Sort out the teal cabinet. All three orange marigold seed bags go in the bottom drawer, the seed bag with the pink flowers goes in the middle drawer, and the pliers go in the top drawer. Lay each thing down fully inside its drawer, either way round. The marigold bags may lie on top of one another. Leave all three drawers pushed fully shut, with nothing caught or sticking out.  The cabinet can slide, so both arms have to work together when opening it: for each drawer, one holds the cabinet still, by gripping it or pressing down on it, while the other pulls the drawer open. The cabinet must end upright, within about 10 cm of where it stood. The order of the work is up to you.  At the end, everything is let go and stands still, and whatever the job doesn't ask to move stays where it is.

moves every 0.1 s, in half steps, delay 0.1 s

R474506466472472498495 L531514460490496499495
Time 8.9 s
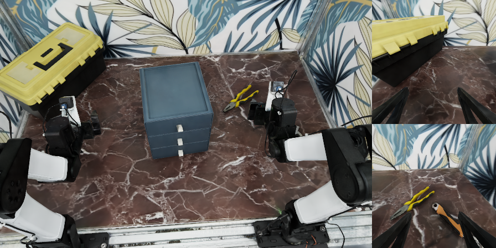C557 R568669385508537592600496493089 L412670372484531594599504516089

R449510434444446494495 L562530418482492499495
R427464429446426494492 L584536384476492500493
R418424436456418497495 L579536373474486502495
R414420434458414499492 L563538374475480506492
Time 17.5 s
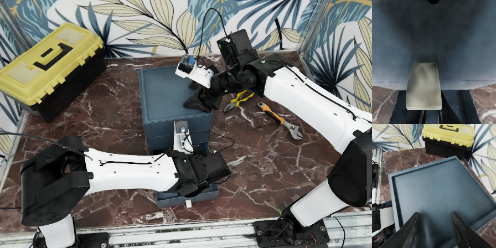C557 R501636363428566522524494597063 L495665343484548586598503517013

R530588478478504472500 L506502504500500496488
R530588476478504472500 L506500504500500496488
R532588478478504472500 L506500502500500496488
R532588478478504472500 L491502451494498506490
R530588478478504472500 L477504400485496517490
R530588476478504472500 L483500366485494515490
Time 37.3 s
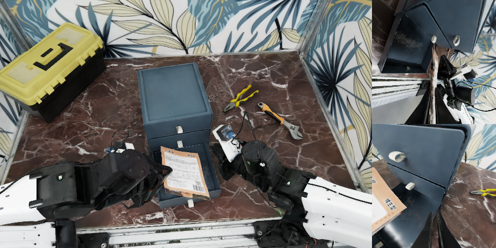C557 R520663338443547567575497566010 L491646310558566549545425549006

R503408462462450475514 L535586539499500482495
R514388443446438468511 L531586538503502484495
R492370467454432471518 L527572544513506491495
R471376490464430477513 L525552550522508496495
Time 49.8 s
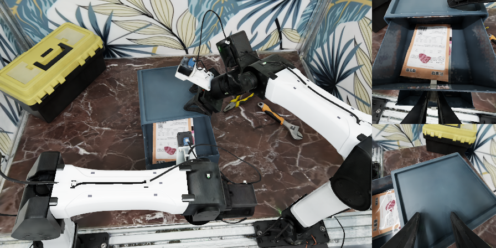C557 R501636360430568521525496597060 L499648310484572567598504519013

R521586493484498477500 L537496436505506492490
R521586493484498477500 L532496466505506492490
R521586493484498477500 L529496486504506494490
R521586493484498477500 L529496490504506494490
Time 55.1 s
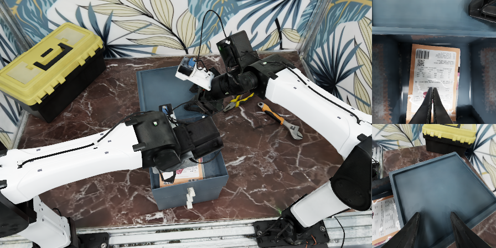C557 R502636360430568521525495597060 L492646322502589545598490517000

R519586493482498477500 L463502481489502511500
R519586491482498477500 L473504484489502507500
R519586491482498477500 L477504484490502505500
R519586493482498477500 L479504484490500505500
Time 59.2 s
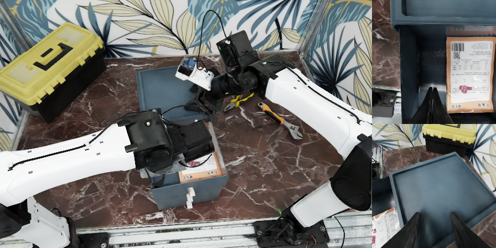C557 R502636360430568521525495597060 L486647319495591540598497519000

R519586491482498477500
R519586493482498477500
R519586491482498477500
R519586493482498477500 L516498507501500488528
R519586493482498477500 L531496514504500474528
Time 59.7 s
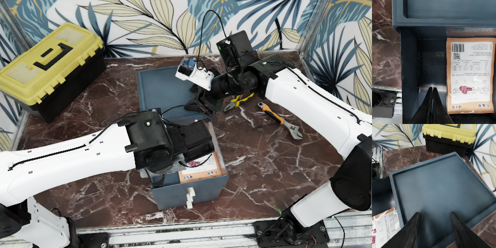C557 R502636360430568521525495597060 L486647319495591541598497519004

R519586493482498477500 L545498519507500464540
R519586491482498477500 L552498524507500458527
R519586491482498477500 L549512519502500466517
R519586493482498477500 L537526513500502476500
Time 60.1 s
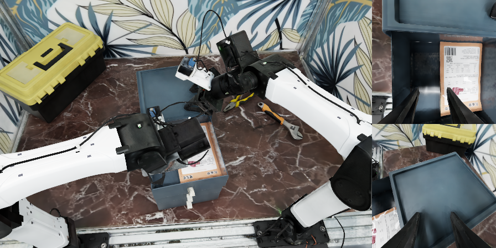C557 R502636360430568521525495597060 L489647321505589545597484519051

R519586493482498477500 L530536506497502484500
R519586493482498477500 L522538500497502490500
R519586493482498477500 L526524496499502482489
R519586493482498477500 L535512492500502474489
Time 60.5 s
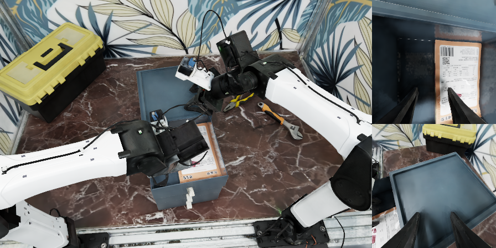C557 R501636360430568521525495597060 L491651323511588546596479519051

R521586493482500477500 L549508491500502470493
R519586493482498477500 L566506497498502468500
R521586493482498477500 L574506497498502472500
R519586493482500477500 L575504493496502474500
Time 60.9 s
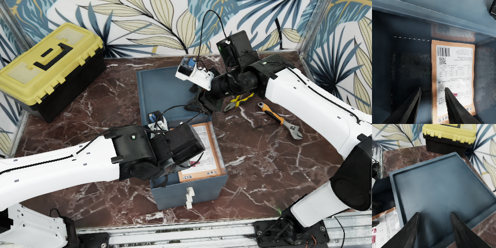C557 R501636360430568521525495597060 L494651323519585549593469518043

R519586493482498477500 L559506494495502480500
R521586493482498477500 L544508495495500484500
R521586493482498477500 L536508495495500488500
R519586493482498477500 L532508494495502490500
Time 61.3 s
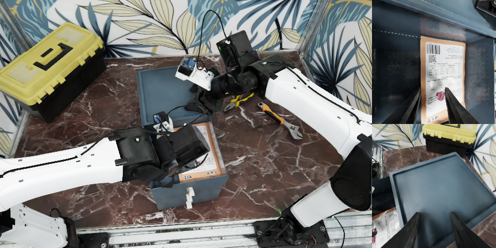C557 R501636360430568521525495597060 L498651323523584550592464518042

R519586491482498477500 L532508494495502492500
R519586493482498477500 L532508494495502492500
R519586493482498477500 L530508494495502492500
R521586493482500477500 L530506494495502490500
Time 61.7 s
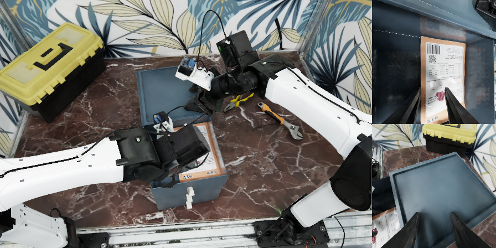C557 R501636360430568521525495597060 L498651323523583550591464518042

R519586493482498477500 L530506494495502490500
R519586493482498477500 L530508494495502490500
R521586493482500477500 L528494496495504484500
R519586493482498477500 L526480500498504476500
R521586493482498477500 L524466500500506466500
R519586493482498477500 L524454498501506456500
R519586493482498477500 L524444498504506448500
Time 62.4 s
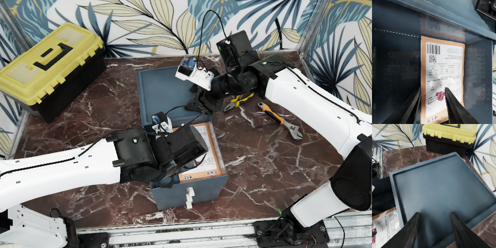C557 R501636360430568521525495597060 L498650323527583549590460518042

R519586493482498477500 L526436502508504442500
R519586493482498477500 L526446506507504454500
R519586493482498477500 L522458508506502468500
R519586493482498477500 L517472509503500480500
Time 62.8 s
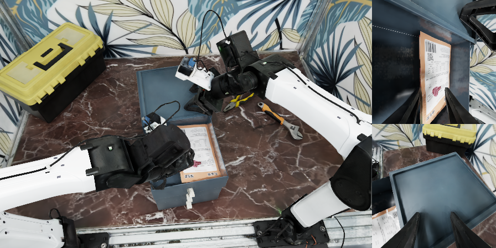C557 R501636360430568521525495597060 L500645322544574550580442515042

R519586493482498477500 L510482507503500488500
R521586493482498477500 L504486504501500492500
R521586493482500477500 L502488504500500494500
R519586493482498477500 L500488504
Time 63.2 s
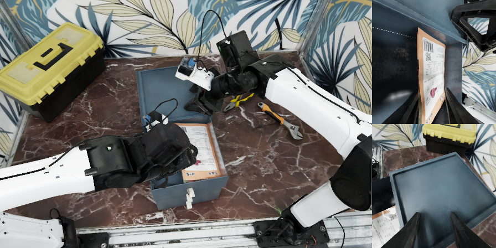C557 R501636360430568521525495597060 L502643322548572550577438515042

R519586493482498477500 L498490504
R521586493482498477500 L498492502
R519586493482498477500 L498496500
R519586493482498477500
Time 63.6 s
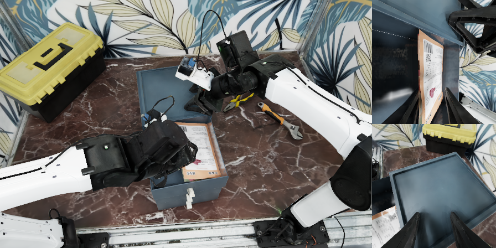C557 R501636360430568521525495597060 L502642322549571551576437515042

R519586493482498477500
R519586493482498477500
R521586493482498477500 L502494500503500488500
R519586493482498477500 L504486498506500476500
R521586493482500477500 L514480503510490473495
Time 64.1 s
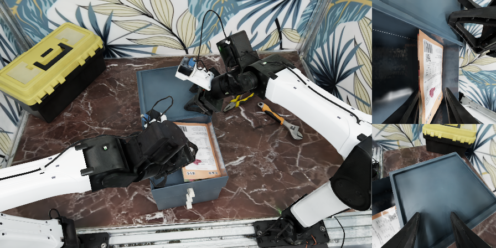C557 R501636360430568521525495597060 L501642322551570551575435514042

R519586493482498477500 L528472508514478473495
R519586493482498477500 L527466512516466477488
R519586493482498477500 L517470511513458481490
R521586493482500477500 L499476514511454487480
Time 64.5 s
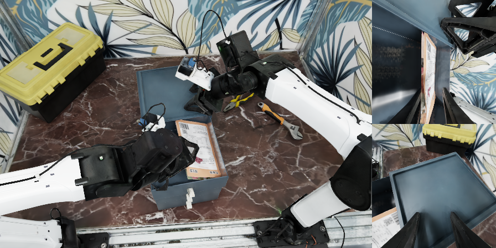C557 R501636360430568521525495597060 L503639322554561559566427516032

R521586493482498477500 L493468514511456483485
R526544476472498470500 L491462511509466483478
R531500458462498463500 L489458509509476481485
R552482480466518472500 L485460507498482474493
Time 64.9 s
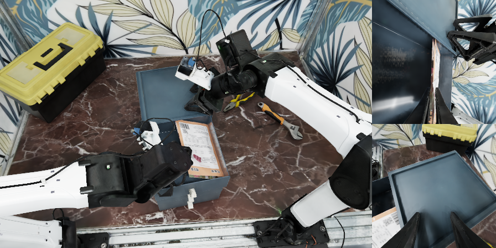C557 R503636360434572519525498597060 L501639322545558568561425524007

R564462509481538489500 L474468506488482467495
R588468528488558499500 L474458504476484468495
R611472540490574501500 L478450502466488474495
R609478544490580505500 L487446485463492483495
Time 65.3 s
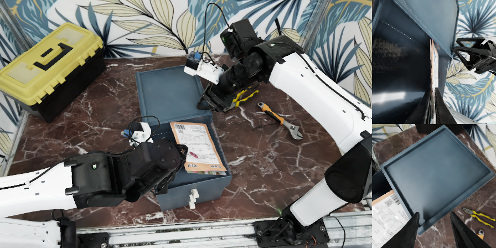C557 R514635360447583520543506590060 L499635322548557566549420534006

R597486543491580507500 L494442466463496487495
R577498552491580507500 L500442446471498490495
R566508561493580508500 L503444436476498494495
R549518574495582508500 L481440426481510511495
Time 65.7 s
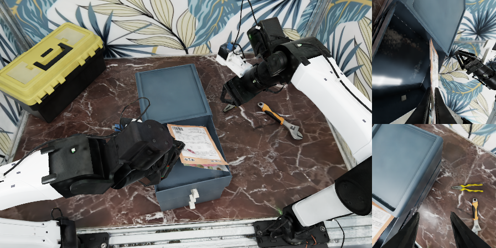C557 R531636364463587533576509564060 L498625317553563557541422548006

R536526583497584508500 L453440429484520527495
R526538592495584508500 L415438454494516526495
R519552594493586508500 L390448470502510522495
R519554594493586508505 L368480493499510520495
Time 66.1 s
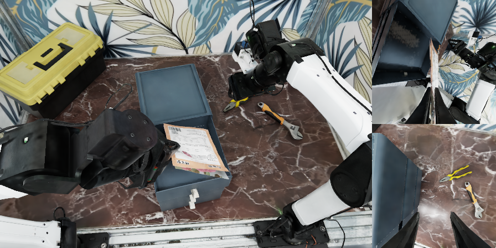C557 R539643371481591537596509528060 L493610309556565550545425548006

R518546591498586506505 L361490514493512514495
R517536593500586504500 L358500528489514511495
R518536591500588504500 L368510517485524513495
R520542584496588502500 L384516502479532511495
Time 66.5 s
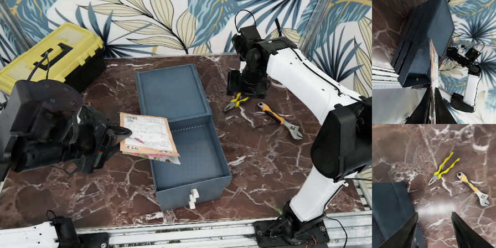C557 R543654380500595532599504486064 L468606315552567553543426552006

R525550574492588499500 L394512493475538506495
R529554568490588499500 L444502494486536501495
R530556562490586497500 L494492502500532498495
R521566566498574502500 L529492492504532494495
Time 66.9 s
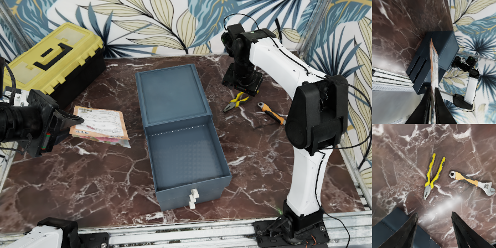C557 R546663391516596522585498448064 L447607321546574550545433558006

R511576571506560504500 L520492495504518496495
R499592568515538509500 L514494497502512496495
R491602574523520512500 L510494499502508498495
R493576546515510509500 L510496499500508498495
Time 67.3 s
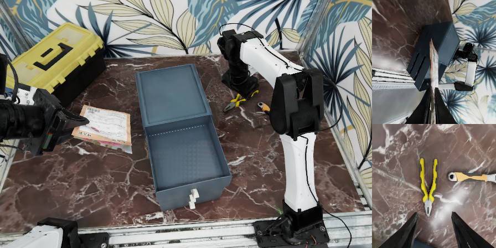C557 R548675397523596514568495427064 L449607320551573546549432554006

R498550522506506504500 L508496501500506498495
R499524516504504504500 L508496499
R499514516504502504500 L506494498
R499512518504502504500 L504496498
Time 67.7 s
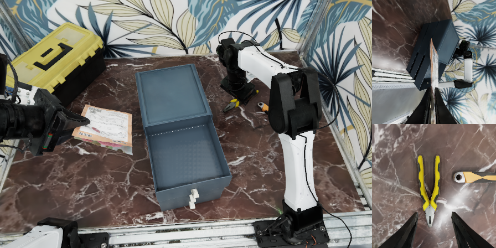C557 R548682398523596515566496425064 L450606320552572545550431552006

R499512520506502504500
R499512520506502504500
R499512520506502504500
R499512518504502504500
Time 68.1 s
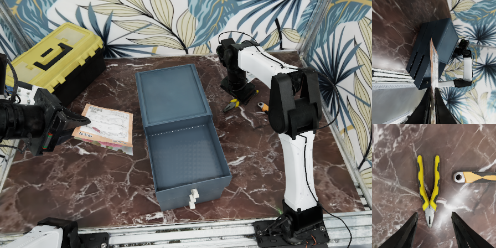C557 R548682398523596515566496425064 L450606320553572546550430552006

R497510512
R495508508
R494500506
R494496504
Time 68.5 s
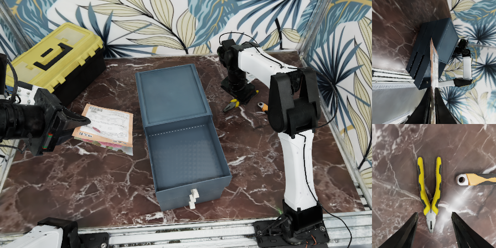C557 R549684400523596516565497424064 L450606320553572545550430552006

R494494502
R496494502
R496494502
R498496502
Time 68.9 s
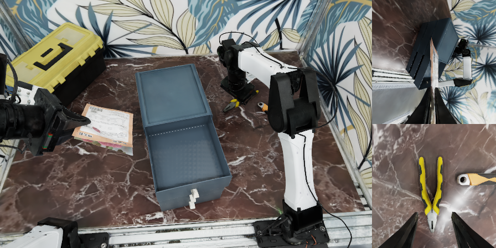C557 R548684400522596516565498424064 L450606320553572545550430552006

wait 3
R500504500
R498510502
R498512502
R498518500
R498524500
R498524498
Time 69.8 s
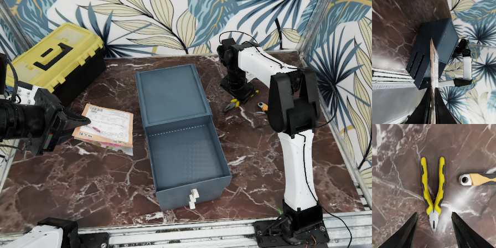C557 R548684401521596517566499424064 L450606320553572545550431552006

R498528498
R498532496
R498532494
R499532492
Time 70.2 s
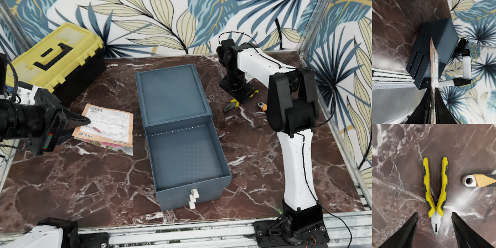C557 R548686402521596518565500424064 L450606320553572545550431552006

R501534490
R501532490
R501534490
R501534490
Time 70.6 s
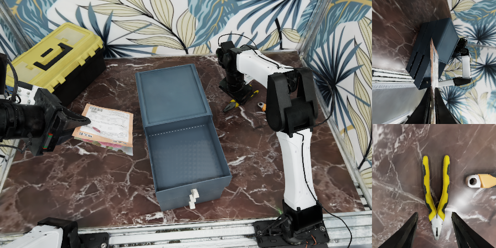C557 R547688402521596518565500424064 L450606320553572545550431552006

R501534490
R503536488
R503536490
R503536488
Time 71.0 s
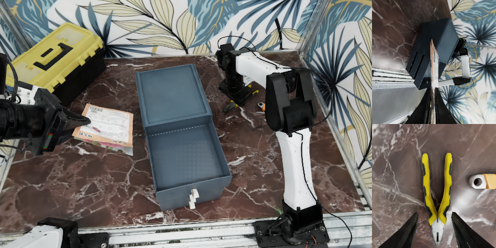C557 R547690403521596518565500424064 L450606320553572545550431552006

R501534490
R501534488
R501528488
R500500500500500500500
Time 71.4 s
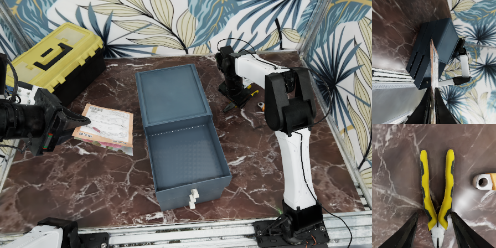C557 R547692403521596518565500424064 L450606320553572545550431552005

hold
R500498500
hold
R498500498500500500460
R498500498500500500460
R498500498500500500460
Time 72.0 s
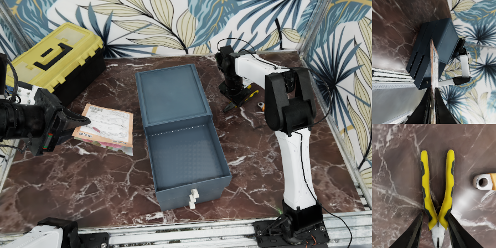C557 R547692403521596518565500424040 L450606320553572545550431552005

R500500500500500500467
R500500500500500500467
R500500500500500500467
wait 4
R503476482492500497490
R509452465484498495490
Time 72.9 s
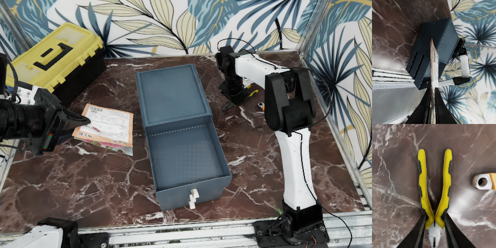C557 R547692402521596518565500424034 L450606320553572545550431552005

R509418465486498495490
R510392473490500495490
R502406498502500498490
R497426518514500501490
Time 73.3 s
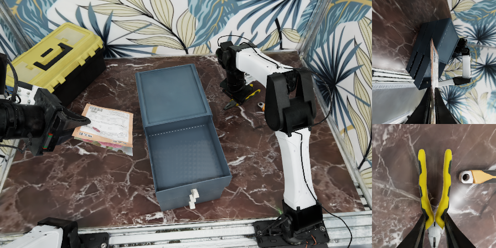C557 R548685399522597511565494424034 L450606320553572545550431552005

R497452514512500501490
R500462506510500499490
R500462506510500499490
R500462506510498499490
R500462506510498499490
R500462506510498499490
R500462506510498499490
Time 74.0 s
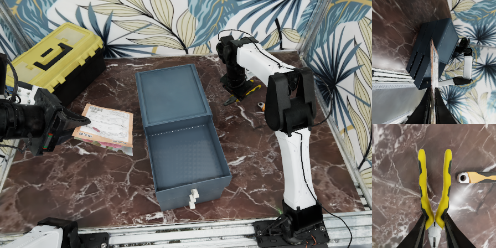C557 R547682401521597512565495424034 L450606320553572545550431552005

R502466506508498499490
R504476504506500498490
R506490502
R504500502
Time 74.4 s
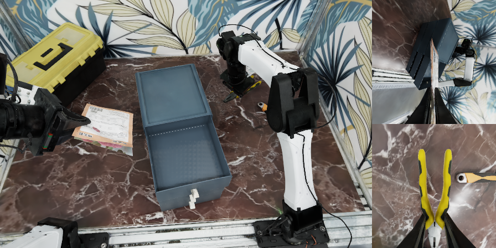C557 R547678401520597516565499424034 L450606320553572545550431552005

R504504502
R502504500
hold
hold
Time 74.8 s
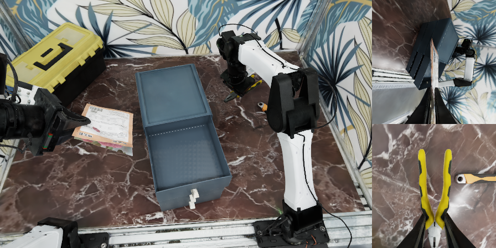C557 R547677401521596517565499424034 L450606320553572545550431552005

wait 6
R497464486502472500490
R494426470504444498490
R494390447506424498490
R490364439508416501490
R484362437506412502490
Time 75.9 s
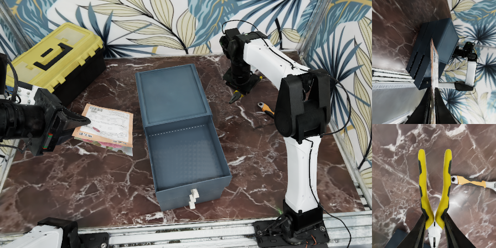C557 R548668396519596521580497440034 L450606320553572545550431552005

R483380431500410500490
R483402423494408498490
R482410417490406499490
R476412414492408501490
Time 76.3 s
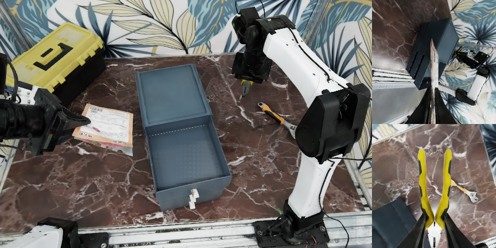C557 R548646387510594532597498476034 L450606320553572545550431552005

R468408416494408504490
R452414412500412506490
R437426405499414508490
R416454390497420508490
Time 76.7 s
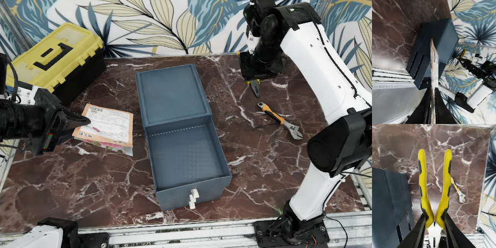C557 R546632375500595531599495515034 L450606320553572545550431552005

R402474381495424508490
R395492372493428508490
R395506364490432505490
R397512364488434503490
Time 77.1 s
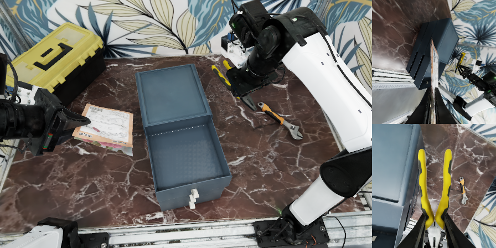C557 R533626356489595529586494551034 L450606320553572545550431552005

R397514364486436503490
R399514369486442503490
R405514371486446503490
R419512392490466505490
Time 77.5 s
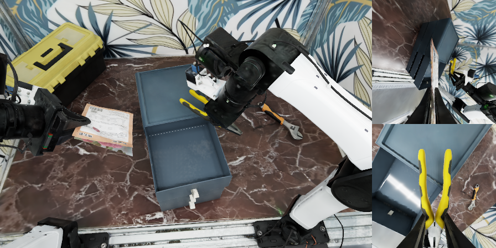C557 R517626335483596521563494577034 L450606320553572545550431552005

R432512413489486507490
R446518442491500509490
R455526461493504510490
R459544483495506510490
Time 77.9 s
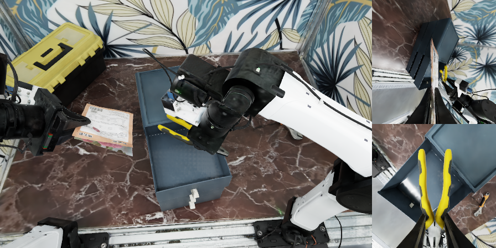C557 R508627321480597516552497585034 L450606320553572545550431552005

R462552495499504514490
R462566505501502518490
R457574507502502522490
R453578509503500520490
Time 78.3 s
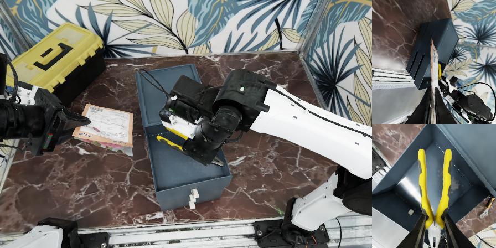C557 R507637319482597516553496585034 L450606320553572545550431552005

R449580512501500520490
R457568509499500516490
R470556504497500512490
R480534497495500510490
